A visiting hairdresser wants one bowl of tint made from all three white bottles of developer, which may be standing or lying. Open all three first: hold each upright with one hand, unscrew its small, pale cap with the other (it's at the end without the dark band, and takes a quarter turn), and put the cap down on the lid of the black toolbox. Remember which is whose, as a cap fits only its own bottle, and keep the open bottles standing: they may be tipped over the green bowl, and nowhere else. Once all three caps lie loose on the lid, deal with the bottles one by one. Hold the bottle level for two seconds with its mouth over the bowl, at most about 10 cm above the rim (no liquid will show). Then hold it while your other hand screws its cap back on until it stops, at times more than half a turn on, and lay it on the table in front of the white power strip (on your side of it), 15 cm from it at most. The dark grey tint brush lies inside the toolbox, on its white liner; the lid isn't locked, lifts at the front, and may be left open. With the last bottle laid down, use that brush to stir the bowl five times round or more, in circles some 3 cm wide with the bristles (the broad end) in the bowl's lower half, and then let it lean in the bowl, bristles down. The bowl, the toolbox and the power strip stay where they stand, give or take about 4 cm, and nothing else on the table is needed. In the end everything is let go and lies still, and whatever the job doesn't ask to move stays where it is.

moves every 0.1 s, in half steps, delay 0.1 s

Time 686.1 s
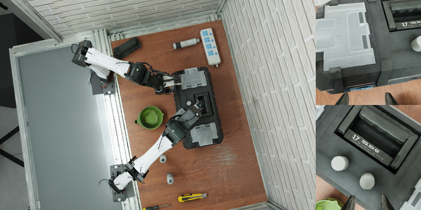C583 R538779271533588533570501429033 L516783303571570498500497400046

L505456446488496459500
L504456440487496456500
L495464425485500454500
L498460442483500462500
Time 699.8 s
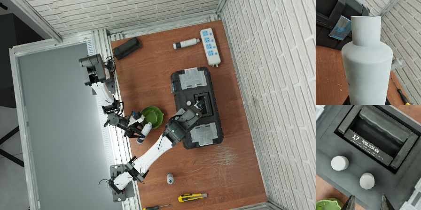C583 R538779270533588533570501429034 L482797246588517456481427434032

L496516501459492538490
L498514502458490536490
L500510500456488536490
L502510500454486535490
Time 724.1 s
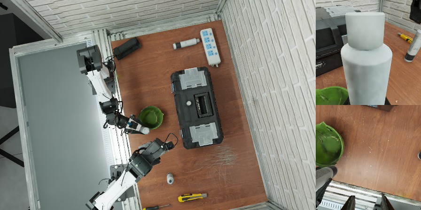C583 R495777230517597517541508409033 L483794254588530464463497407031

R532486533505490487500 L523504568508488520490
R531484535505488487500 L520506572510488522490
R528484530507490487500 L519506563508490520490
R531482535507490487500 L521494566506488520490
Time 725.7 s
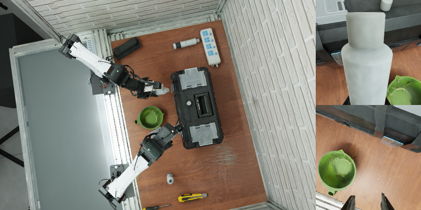C583 R509777248523594524554508416033 L498784303574567488491491401031

R536484542507488485500 L516486569505496526490
R535484540507488485500 L517488567503496525490
R536484544507488485500 L518488569503496525490
R536484544507488485500 L520488570501498527490
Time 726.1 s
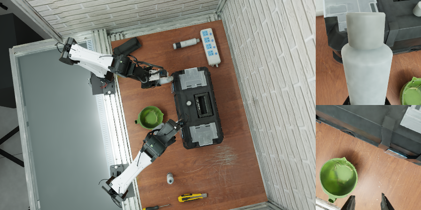C583 R513777252525593526557507418033 L501782316566575493499491400031

R537484547507488485500 L523490574501496527490
R537484549507488485500 L527496575500496529490
R537484549507488485500 L526504573500496531490
R535486548507486485500 L528510571499496533490
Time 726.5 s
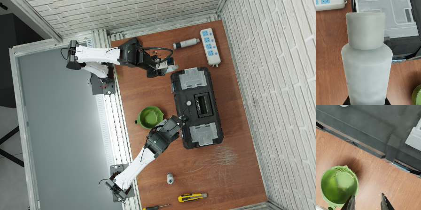C583 R517777258527592528560506421033 L506780329556583496506491401031

R527486536507488487500 L516510548501498525490
R527486538507490487500 L519516547501498525490
R530484541507490487500 L524522550498498528490
R533484546507488487500 L533524558498494528490
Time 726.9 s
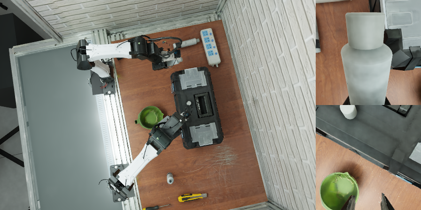C583 R520778262528591530563506423033 L510782338545589498510492401031

R533486546507488487500 L540534564500492531490
R531490545507488487500 L535542558499494535490
R528488543507488487500 L532538552499494533490
R529488545509488488500 L532546554499494533490
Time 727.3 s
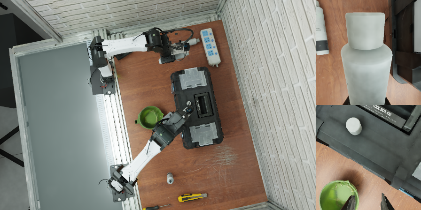C583 R524778266530590531566504425033 L520787348534594499516493401031

R531488545509488488500 L528554553499494533490
R528488543509488488500 L523550548500494531490
R528488541507490487500 L525558548500494531490
R528488541509490488500 L523562548501494533490
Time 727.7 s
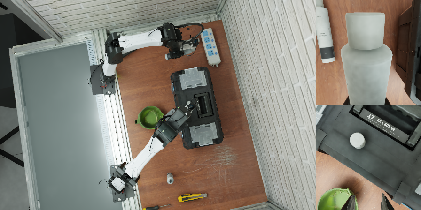C583 R528779270531589533568503427033 L527794355523597498519494402031

R527486538508490489500 L520558543502494531490
R523490537506490489500 L516568542502492531490
R523490537506490489500 L510576541499492533490
R520492533506490491500 L505570536500492531490
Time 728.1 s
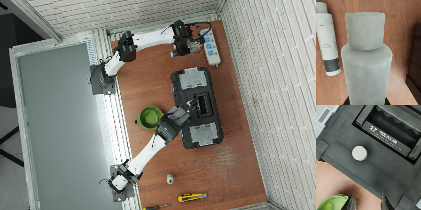C583 R531779274533588535570502428033 L534802361515599499521496402031

R520490533506490491500 L503574533500494529490
R518490532508490491500 L497572526501494527490
R516490530508490491500 L495566523501494523490
R513492527506492493500 L495560522500494520490
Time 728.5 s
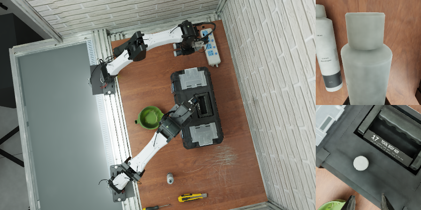C583 R533780276533587536571502430033 L539811364508600499523497403031

R515490526508492491500 L490548518500496518490
R515490526508492491500 L488542516501496516490
R512490523506492493500 L485540511501496516490
R512492523506494493500 L486538509501496515490
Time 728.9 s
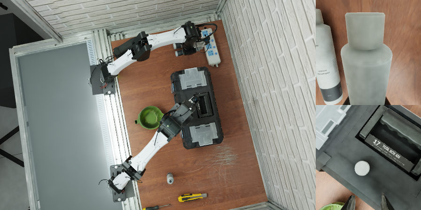C583 R534779278534586537572501431033 L540816366506600499524498403031

R514492523506494493500 L488540510499496514490
R510494520505494495500 L488540510499496514490
R512492523506494493500 L490542510499496512490
R510490520506494493500 L491542512501496513490
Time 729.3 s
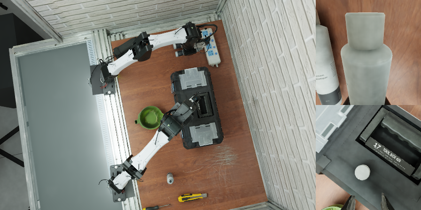C583 R535780279534586538573501431033 L541818366505600499524498403031

R508490520505494495500 L490534510501496513490
R508488518505494495500 L488532510499496512490
R507490518505494495500 L486528509499496512490
R503494513503494495500 L484522509499496512490
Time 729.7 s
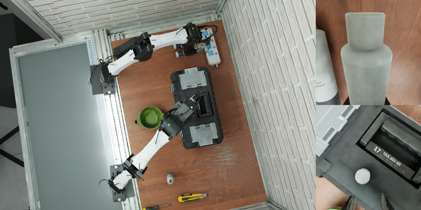C583 R536779280535585539573501431033 L542820366505600499524498403031

R503494513503494496500 L484522509502496511490
R503494513505494497500 L484522509502496511490
R504494511505496497500 L482522507499496512490
R503496507 L485518503500498510490
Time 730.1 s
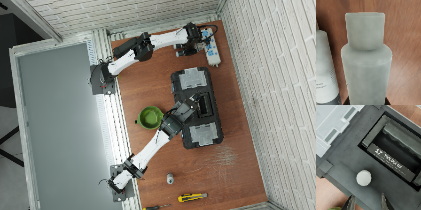C583 R536779281535585540574501433033 L541821367503600499524499403031

R501498504 L487510501498498508490
L492498498
L496492497
L500492498
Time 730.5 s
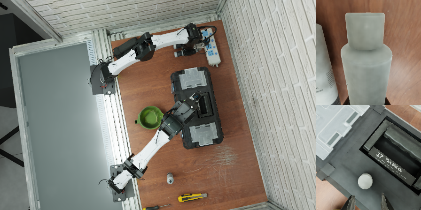C583 R536779282535584541575501434033 L539824368499600499525499403031

L502492498
R498498498 L502492500
R498496498 L502492500
R498494498 L502494498
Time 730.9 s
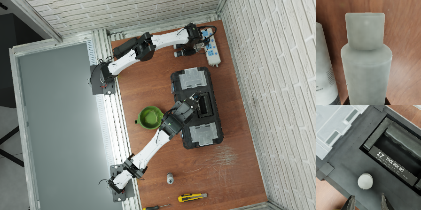C583 R536780282535584541575501434033 L539824368499600499526499403031

R498492498 L502494498
R500490498 L502494498
R500490498 L502494500
R500490498 L502494500
R500490498 L500496500
R500492500 L500496500
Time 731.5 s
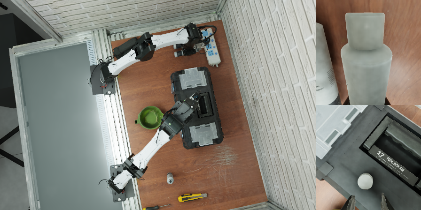C583 R536780282535585540575501434033 L540823368499600499526499403031

R500492498
R500492498
R500492500
R500492500
R498492498
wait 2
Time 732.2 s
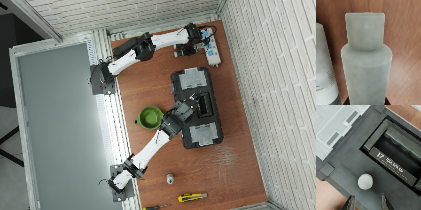C583 R536779282535584541575501434033 L540823368499600499526499403031

hold
hold
R498504500
R500506498
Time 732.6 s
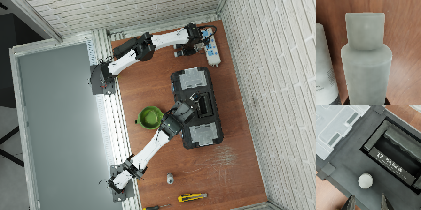C583 R536778281536584541575501434033 L540823368499600499526499403031

R500506500
R500506500
R500506500
R500504500 L502504500
R500504500 L504510501
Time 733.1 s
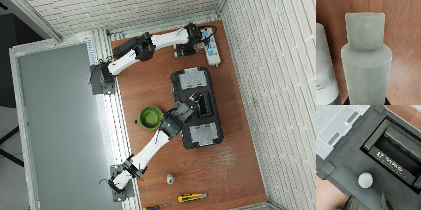C583 R536778281535584541575501434033 L540823368500600499526499403031

L506514501
L508518502
L510524502
L510526502
L512532502
L514536503
L514538503
L514544503
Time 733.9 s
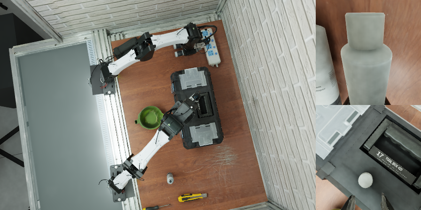C583 R536778281535584541575501434033 L540823368501600499526499403031

L516550503
L516552503
L516558503
L514560503
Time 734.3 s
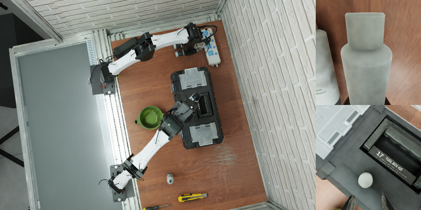C583 R536779281535584541575501434033 L541824368502600500526499403031

L514558503
L514558503
L514558503
L514558501
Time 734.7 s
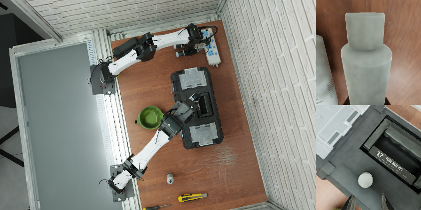C583 R536779281535584541575501434033 L542826369501600500526499403031

L512554501
L510550500
L508546500
L508544500
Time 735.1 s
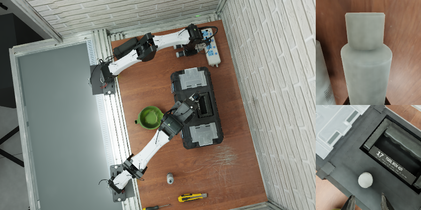C583 R536779281535584541575501434033 L543827369501600500526499403031

L508544500
L506544499
L504540499
L500500500500500500490
hold
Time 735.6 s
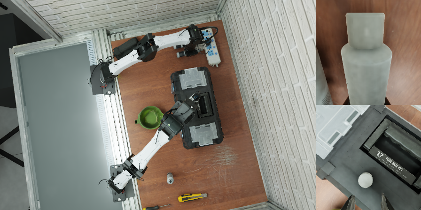C583 R536779281535584541575501434033 L543829369501600500526499403031

hold
hold
L500500500500500500516
L500500500500500500516
L500500500500500500515
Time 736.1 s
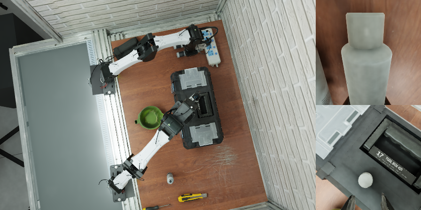C583 R536779281535584541575501434033 L544829369502600500526499403045

hold
hold
hold
L495484497
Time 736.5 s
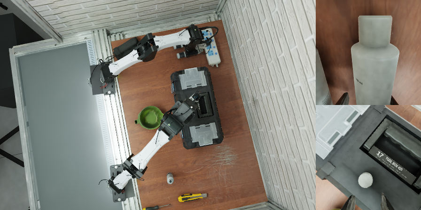C583 R536779281535584541575501434033 L544829369502600500526499403046

L491466496
L491426492499502494500
L492394488499504484500
L475364474496506479500
L461332463496510473500
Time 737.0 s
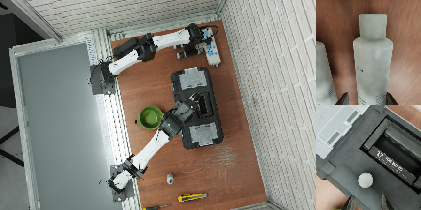C583 R536779281535584541575501434033 L542822368504600499525498403046

L472360470495508474500
L465376462496510473500
L451398451493510474500
L432404435489512473500
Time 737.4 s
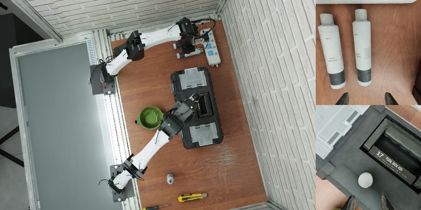C583 R536779281535584541575501434033 L535803363514599497522494403046

L438382428491512463500
L445374421494512452500
L449384414494512450500
L458412407496512452500
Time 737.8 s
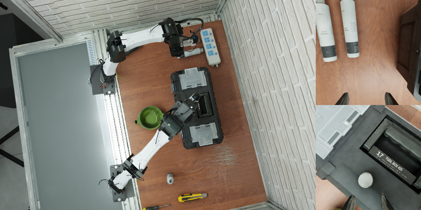C583 R536779281535584541575501434033 L522788353528596493517488402046

L472430410495510454500
L482444421494508458500
L486454419494506460500
L489458416494506458500
